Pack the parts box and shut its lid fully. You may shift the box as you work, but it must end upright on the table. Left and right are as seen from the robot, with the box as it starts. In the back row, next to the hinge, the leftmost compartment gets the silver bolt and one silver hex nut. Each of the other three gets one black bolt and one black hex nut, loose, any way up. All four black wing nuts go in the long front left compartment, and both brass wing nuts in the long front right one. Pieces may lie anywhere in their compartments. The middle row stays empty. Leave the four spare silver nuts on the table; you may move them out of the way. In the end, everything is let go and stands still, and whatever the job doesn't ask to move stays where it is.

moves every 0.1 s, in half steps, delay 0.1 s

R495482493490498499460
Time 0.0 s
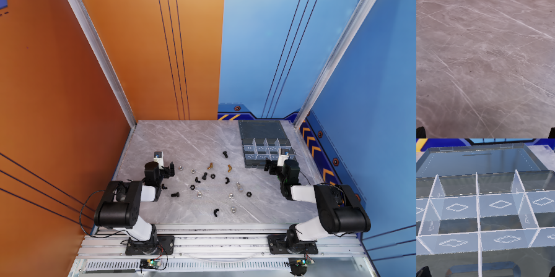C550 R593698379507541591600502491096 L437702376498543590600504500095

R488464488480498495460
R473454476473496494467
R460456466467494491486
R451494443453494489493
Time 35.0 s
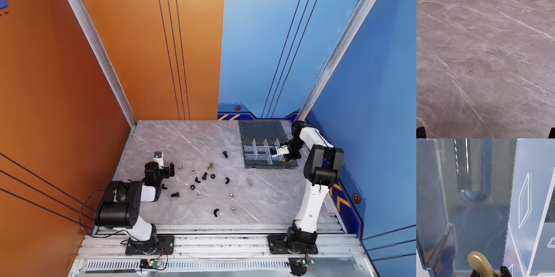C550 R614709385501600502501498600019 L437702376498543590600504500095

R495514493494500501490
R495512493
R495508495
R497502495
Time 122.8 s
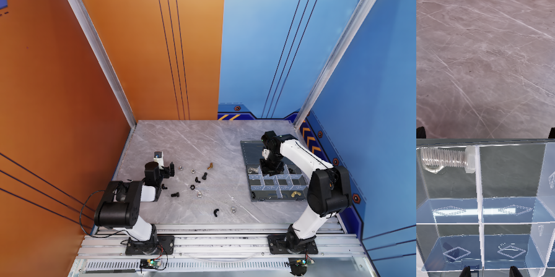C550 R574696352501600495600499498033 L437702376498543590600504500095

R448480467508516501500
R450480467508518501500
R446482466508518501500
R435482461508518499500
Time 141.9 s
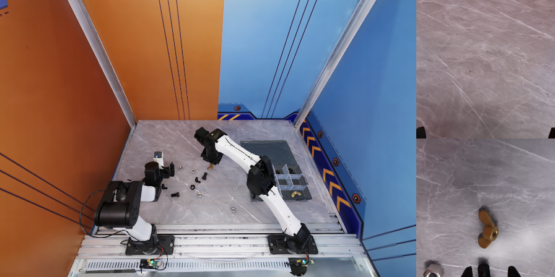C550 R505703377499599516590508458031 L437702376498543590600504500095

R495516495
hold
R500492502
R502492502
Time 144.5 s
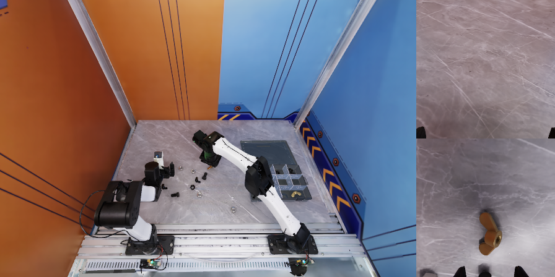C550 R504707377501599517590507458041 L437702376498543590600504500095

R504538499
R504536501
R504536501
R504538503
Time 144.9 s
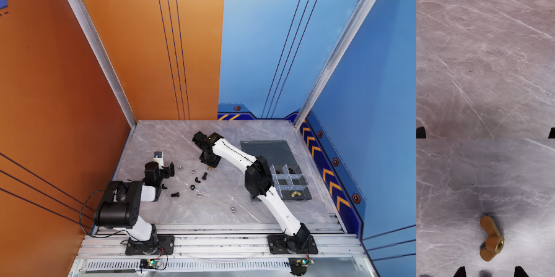C550 R504709377500598517590507457041 L437702376498543590600504500095

R506544501
R506542503
R508548501
R508548501
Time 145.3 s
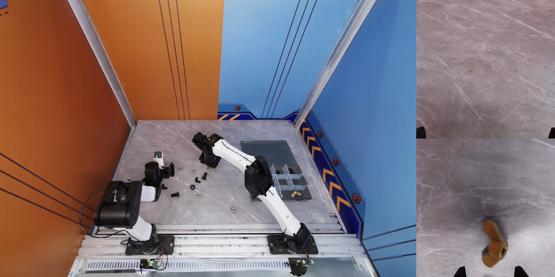C550 R503711378500598518590508457041 L437702376498543590600504500095

R510552501494502497500
R510548501494502497500
R510542501494502497500
R510536499494500497500
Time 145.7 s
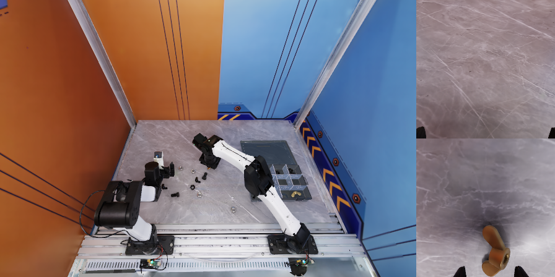C550 R503713378499598518590508457041 L437702376498543590600504500095

R510534497495500495500
R510534497493500495500
R510532497493500495500
R510532497495502495500
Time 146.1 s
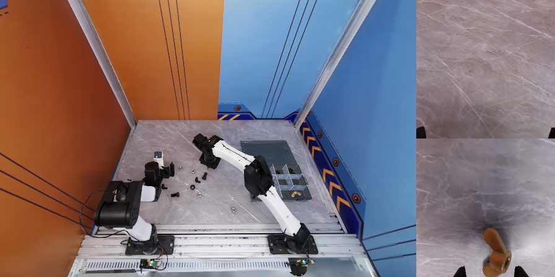C550 R503714378499598519590509457041 L437702376498543590600504500095

R509530495495500495500
R505528493494500497500
R503522494
R501514496
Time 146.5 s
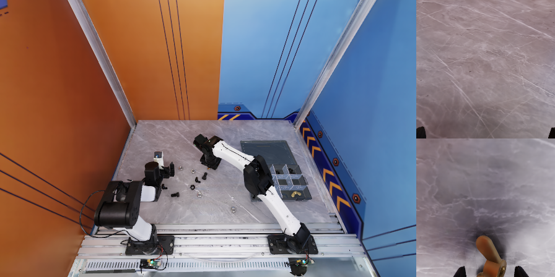C550 R504717378501599517590507456041 L437702376498543590600504500095

R498504500
hold
hold
R498498500500500500460
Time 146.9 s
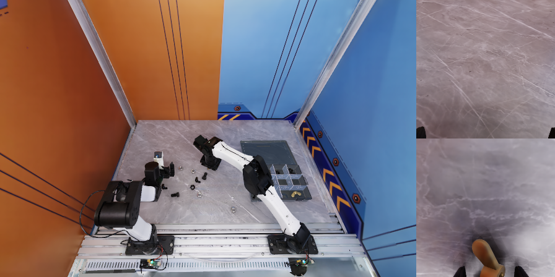C550 R504718378501599516590506456041 L437702376498543590600504500095

R498498500500500500460
R500498500500500500481
R500498500500500500482
R500498500500500500482
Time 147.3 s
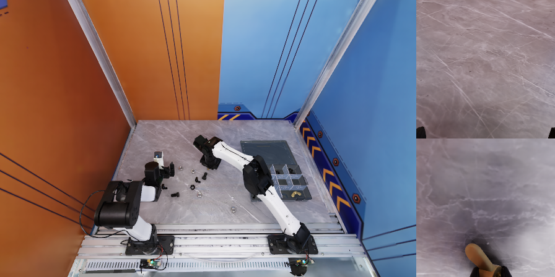C550 R504718378501599516590507456019 L437702376498543590600504500095

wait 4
R501462494498488498490
R504428486499476496490
R513402478497462494490
R527394467497454492490
R546394458495448491490
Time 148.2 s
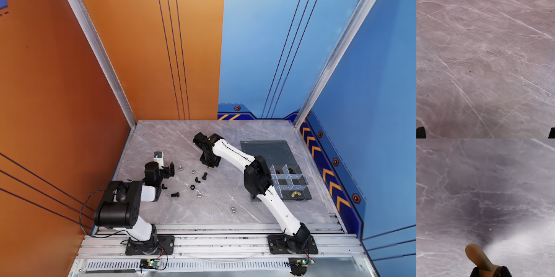C550 R505712377501599515594504466019 L437702376498543590600504500095

R559384456499444494490
R573392458501444496490
R578410460500444498490
R558438474502458500490
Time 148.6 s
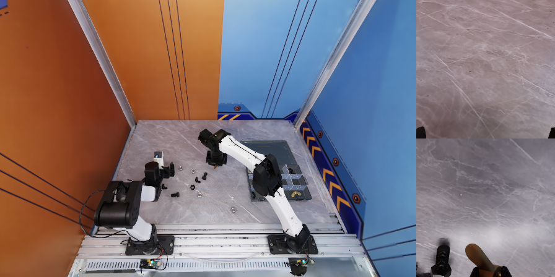C550 R514700370504599511599497490019 L437702376498543590600504500095

R554458477502456500490
R558470476502454502490
R548472476504460503490
R551464479505458505490
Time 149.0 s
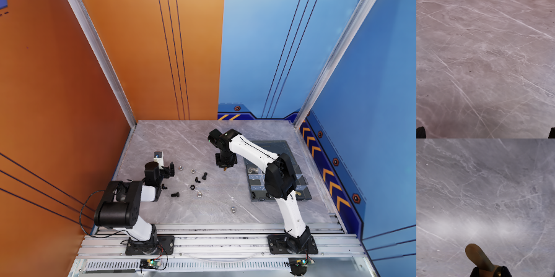C550 R526698365506600506599494510019 L437702376498543590600504500095

R555462481507454507490
R545466484507460507490
R553468481505458507490
R555472479505454505490
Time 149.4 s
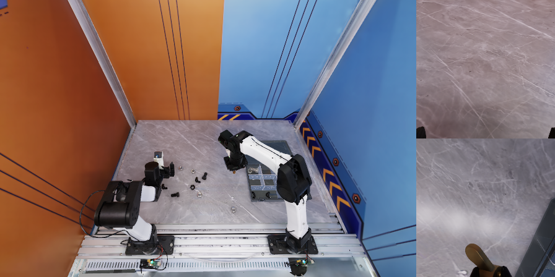C550 R536697362505600506596494527019 L437702376498543590600504500095

R545476478505460505490
R551474479505458505490
R558474476505454505490
R549476479505462505490
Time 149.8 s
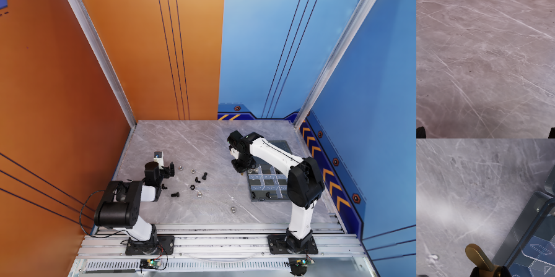C550 R545696359504600505590494544019 L437702376498543590600504500095

R554476477505458505490
R556478473503452505490
R548482474503460505490
R554482473503458505490
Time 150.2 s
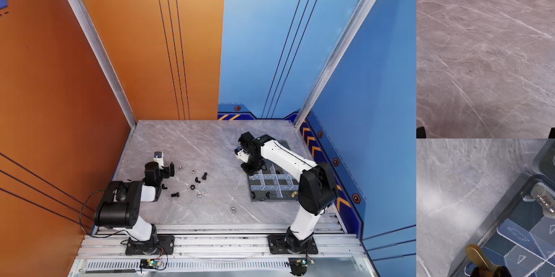C550 R556695355504600504580494559019 L437702376498543590600504500095

R559482470503452505490
R548486472501458504490
R552484473503456505490
R557486468502450502490
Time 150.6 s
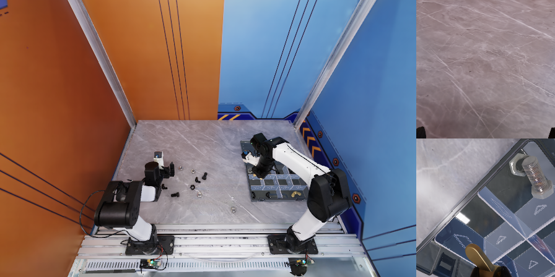C550 R566695352503600503569495572019 L437702376498543590600504500095

R547488466502458502490
R553486467501456504490
R557488466499450504490
R549490466499458504490
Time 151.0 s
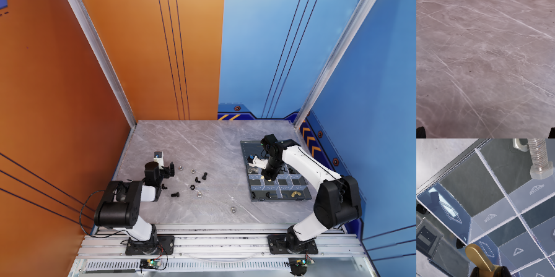C550 R575694349503600503554496584019 L437702376498543590600504500095

R556490463498456502490
R556490457498450502490
R544492460497456504490
R552496457497454504490
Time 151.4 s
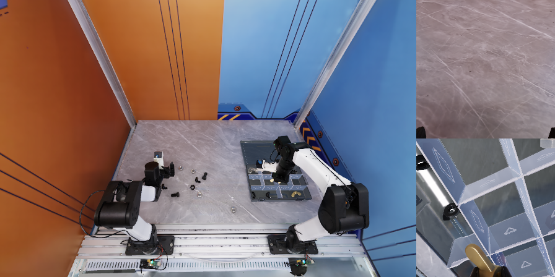C550 R586694345503600502539497592019 L437702376498543590600504500095

R556500457497448504490
R544500462497456504490
R537508465497456504490
R531518468499456504490
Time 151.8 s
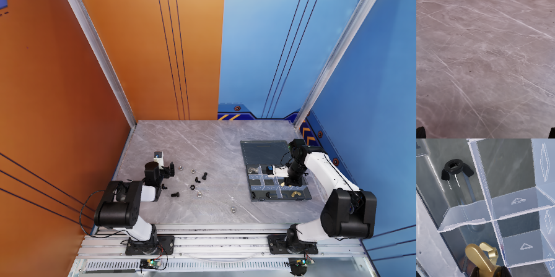C550 R597694341502600500523499597019 L437702376498543590600504500095

R523536469497454504490
R519546480501456504490
R503542492506466503490
R498540500506478503490
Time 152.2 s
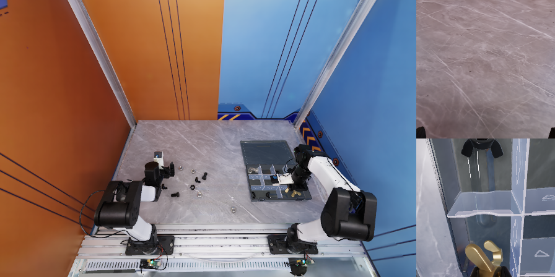C550 R601701337501600497504503600019 L437702376498543590600504500095

R496536501506488503490
R494538501504492503490
R494538497504494503490
R494534497
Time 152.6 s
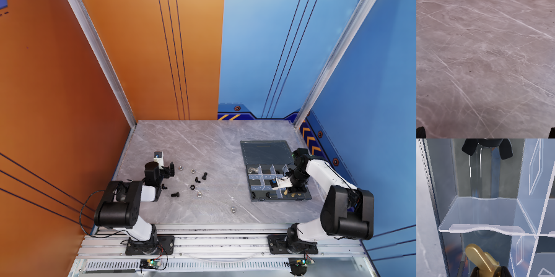C550 R601706337501600498498502600019 L437702376498543590600504500095

R494528497
R494518497
R493518495
R493518491
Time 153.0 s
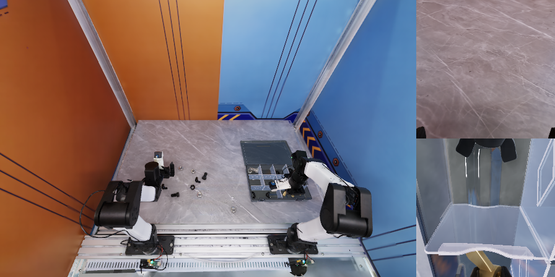C550 R601710338502600499497501600019 L437702376498543590600504500095

R491522489
R491522489
R493518491
R493510491
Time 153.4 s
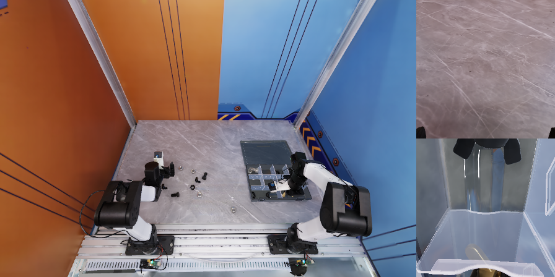C550 R601713337502600499497501600019 L437702376498543590600504500095

R493506491
R493504491
R493504489
R491504489
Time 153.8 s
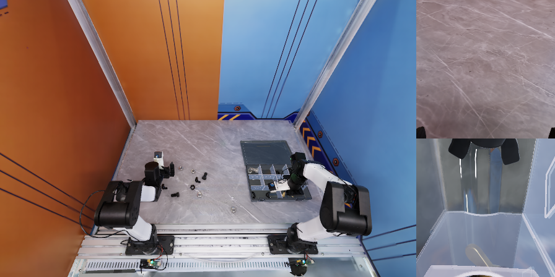C550 R601713337502600500497500600019 L437702376498543590600504500095

R493502491
R495498495
R496496499
R496496499
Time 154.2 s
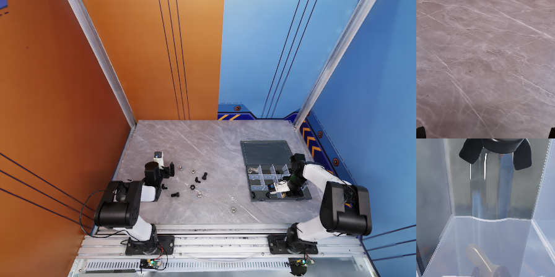C550 R601714336501600499496501600019 L437702376498543590600504500095

R498496500
hold
hold
hold
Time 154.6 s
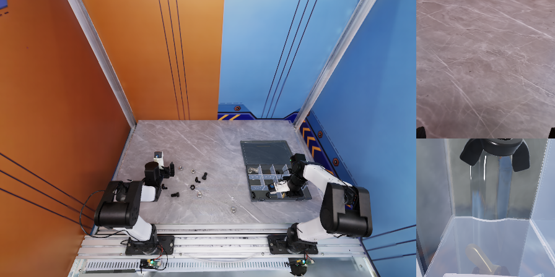C550 R600714336500600500496500600019 L437702376498543590600504500095

hold
R500500498498500500514
R500500500498500500513
R500500500500500500511
hold
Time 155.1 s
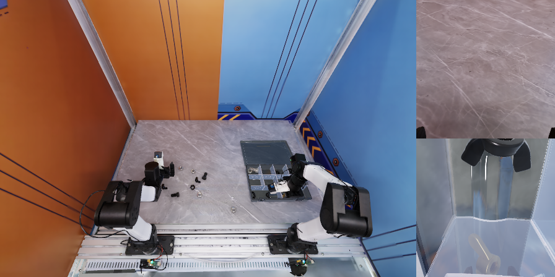C550 R600714336500600499496501600030 L437702376498543590600504500095

hold
hold
R500456500500502500500
R500412500500506500500
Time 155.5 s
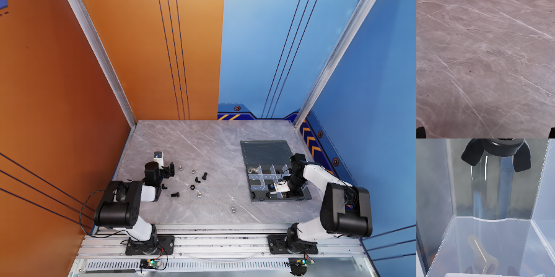C550 R600714336500600499496501600030 L437702376498543590600504500095

R493394505502516500500
R485400504502526500500
R469434492494534503500
R453454489490536503500
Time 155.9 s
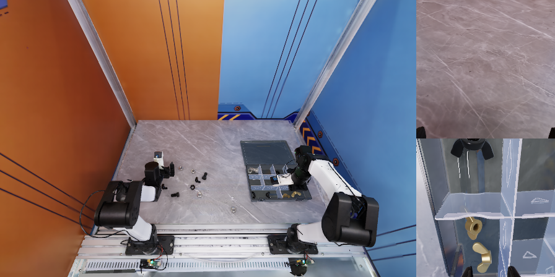C550 R600699339501600504503496600030 L437702376498543590600504500095

R436466499494542503500
R422474509497548504500
R440484510498544502500
R437492516498548502500
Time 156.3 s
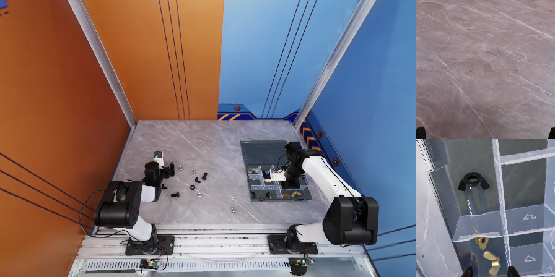C550 R590694339500600502517498599030 L437702376498543590600504500095

R432496521500552502500
R436498521500544502500
R432498525502548502500
R427496530504552503500
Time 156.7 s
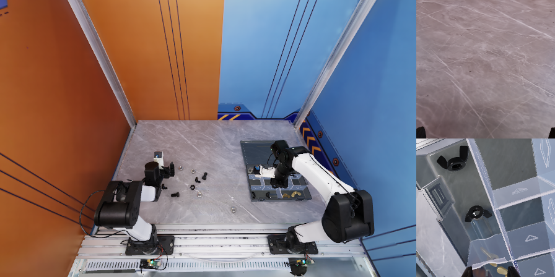C550 R579694340500600501534499594030 L437702376498543590600504500095

R433496531504546501500
R427496532506548501500
R424496536506552503500
R433498535506544501500
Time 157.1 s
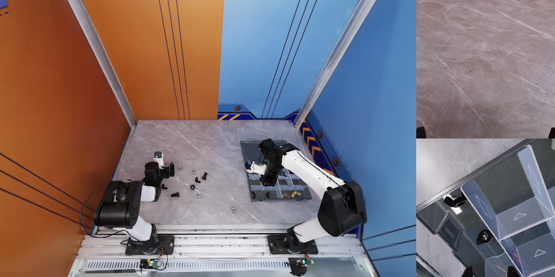C550 R569694342501600500551500586030 L437702376498543590600504500095

R428498536508548501500
R424498536508550503500
R431498535508544501500
R426498536508546501500
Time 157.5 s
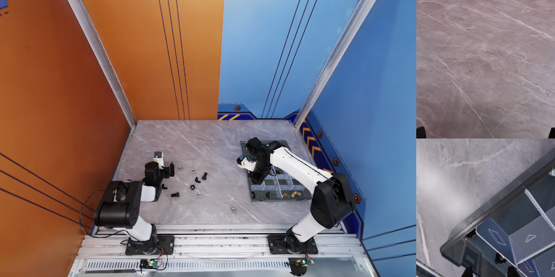C550 R557694345500600501567499575030 L437702376498543590600504500095

R422500538508550501500
R433500535508544501500
R429500533506546501500
R425500534506550501500
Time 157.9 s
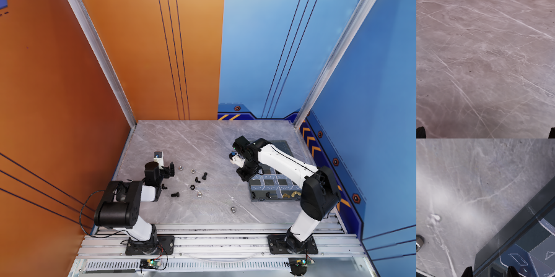C550 R546694348500600502579499561030 L437702376498543590600504500095

R433500533506542501500
R429502529506544501500
R429504529504548501500
R435502529506542499500
